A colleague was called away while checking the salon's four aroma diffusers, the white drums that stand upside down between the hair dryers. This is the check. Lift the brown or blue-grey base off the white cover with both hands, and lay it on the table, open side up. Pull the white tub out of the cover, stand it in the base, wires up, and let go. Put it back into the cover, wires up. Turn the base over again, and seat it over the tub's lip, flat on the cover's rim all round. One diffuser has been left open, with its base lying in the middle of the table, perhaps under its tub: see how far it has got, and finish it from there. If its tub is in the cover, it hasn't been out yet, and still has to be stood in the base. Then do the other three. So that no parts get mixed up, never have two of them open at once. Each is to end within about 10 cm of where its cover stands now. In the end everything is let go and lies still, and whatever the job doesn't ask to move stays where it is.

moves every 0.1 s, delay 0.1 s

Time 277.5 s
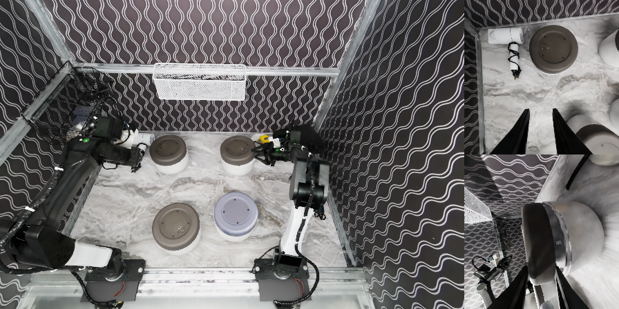C551 R529693406415539535536592484039 L412665375507586551599499488033

R504501501
R502501500
hold
hold
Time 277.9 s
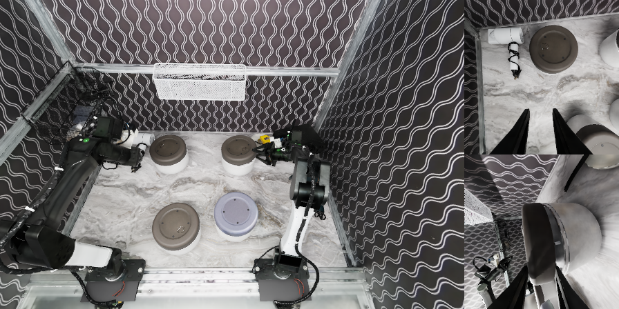C551 R530693406415539535535592483039 L412665375507586551599499488033

hold
R502501500
R502501500
R502501500500501499514
R502502500
R502503500
R502503501500501499495
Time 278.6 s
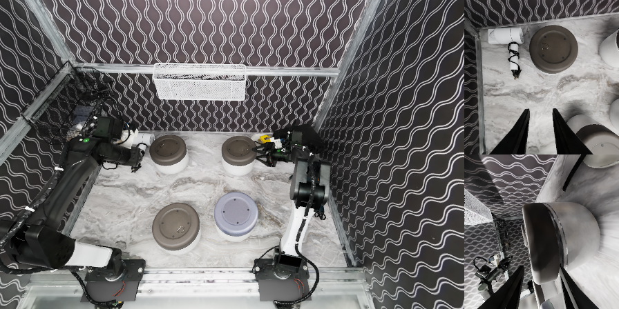C551 R530693406415539535535592482052 L412665375507586551599499488033

R502504501
R502505501
R502505501
R502504501
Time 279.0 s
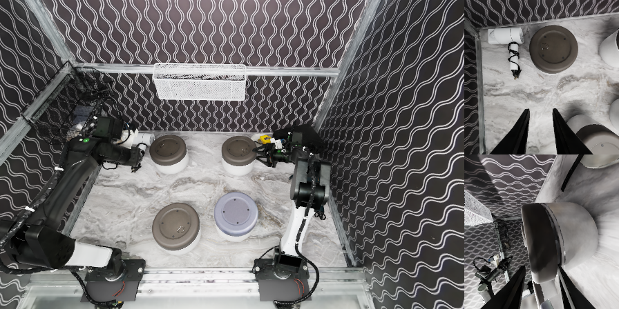C551 R531694406415539536535592482047 L412665375507586551599499488033

R505505499501500498500
R508505498501499497500
R510506496501499496500
R510506495501499496500
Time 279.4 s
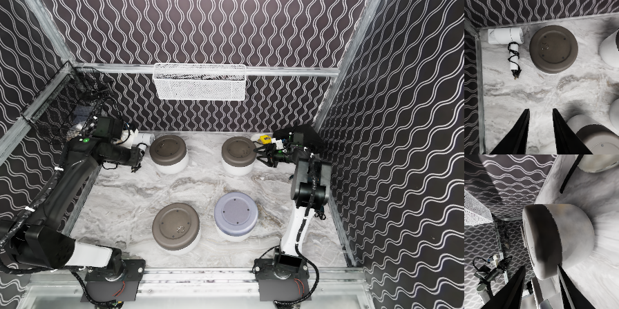C551 R533694405416539536535592483047 L412665375507586551599499488033

R509505496501499496500
R505504497500499497500
R505504497500498497500
R506504497500498496500
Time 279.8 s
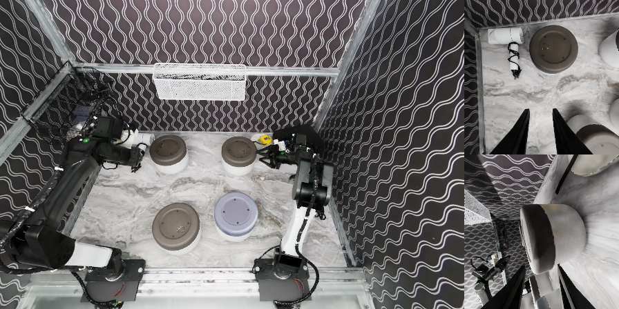C551 R535695404416540536537591484047 L412665375507586551599499488033

R507503498500499496500
R506503500500499497500
R504504500
R502504501
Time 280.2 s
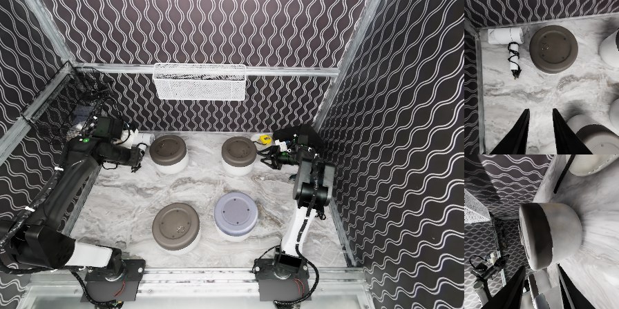C551 R537695403416541536538591484047 L412665375507586551599499488033

R501504502
R501504502
R501504502
R501503502
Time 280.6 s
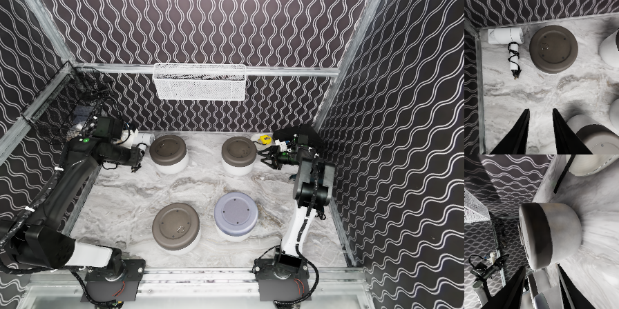C551 R537695403416541536538591485047 L412665375507586551599499488033

R501503501
R501502501
hold
hold
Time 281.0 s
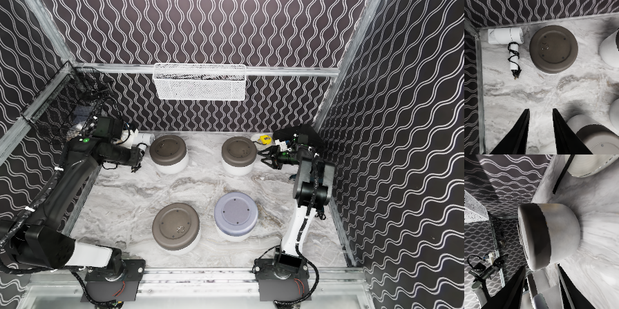C551 R537696403416542535539591485047 L412665375507586551599499488033

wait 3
R500495500502500500500
R499491500503500499500
R499482499505500499500
R499473499508500498500
R499465498510500498500
R499459498511500497500
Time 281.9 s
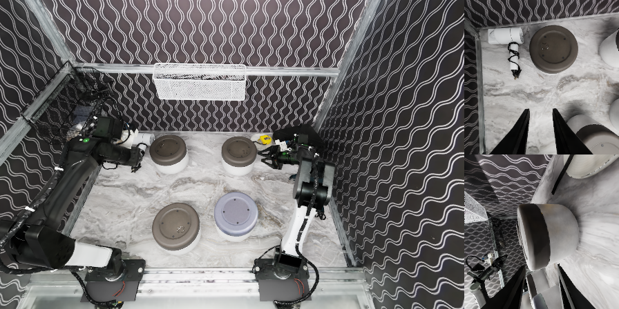C551 R537695403417543536540590485047 L412665375507586551599499488033

R499464498510500498500
R499473498508500498500
R499482498505500499500
R499485499504500499500
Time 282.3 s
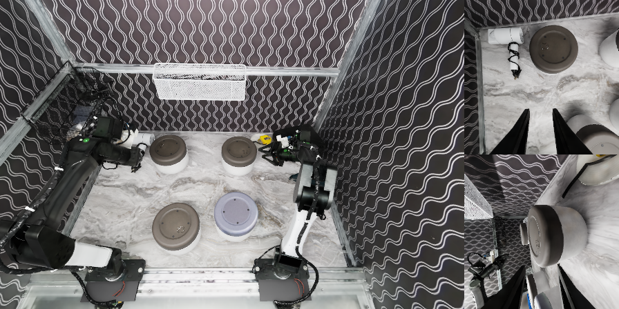C551 R537689403418542538542590491047 L412665375507586551599499488033

R499485499504500499500
R499485499504500499500
R499485499505500499500
R499486499504500499500
R499489499503500500500
R499496499
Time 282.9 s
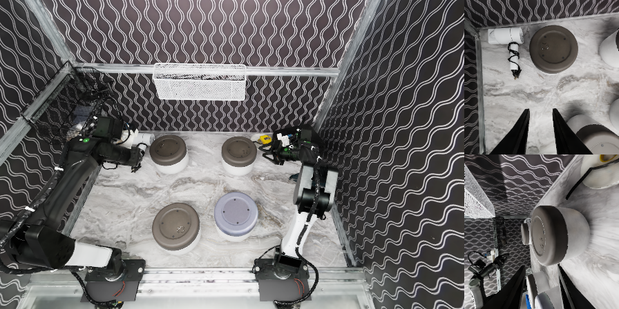C551 R537685403418541540543590494047 L412665375507586551599499488033

hold
R499502500
R499503500
R500503499
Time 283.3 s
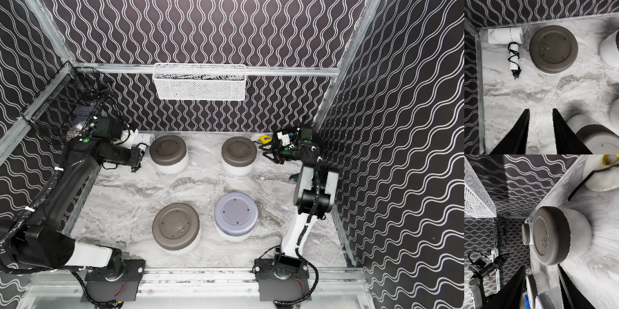C551 R537684403418541540543590495047 L412665375507586551599499488033

R500503499
R499503499
R499503499
R499502499
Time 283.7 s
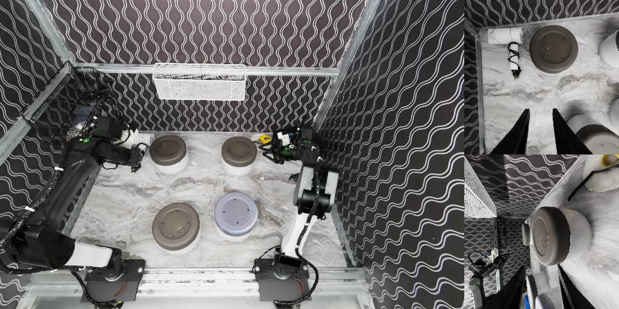C551 R537684403418541541543590494047 L412665375507586551599499488033

R500502499
hold
hold
hold
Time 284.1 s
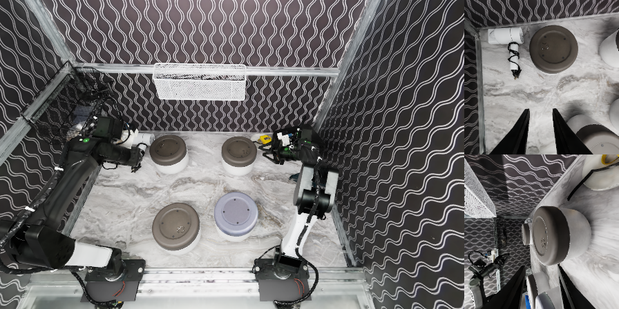C551 R537685403418541540543590494047 L412665375507586551599499488033

hold
hold
hold
hold
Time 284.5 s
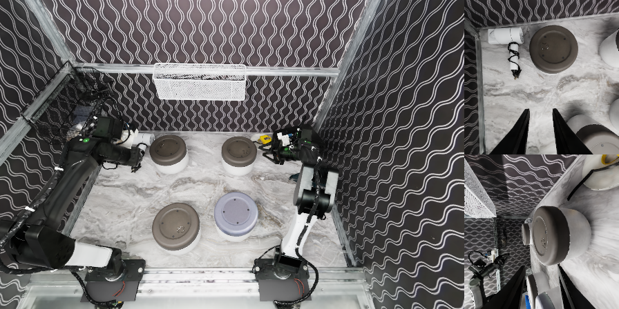C551 R537685403418541540542590494047 L412665375507586551599499488033

hold
hold
hold
hold
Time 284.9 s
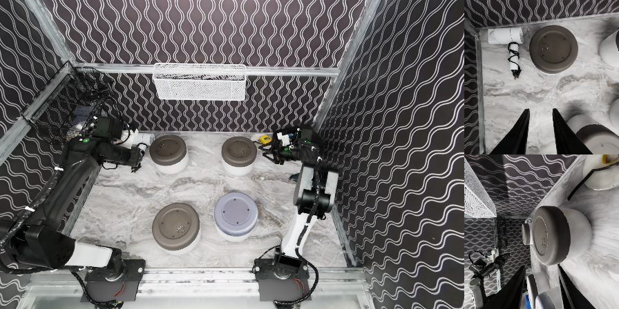C551 R537685403418541540542590494047 L412665375507586551599499488033

done
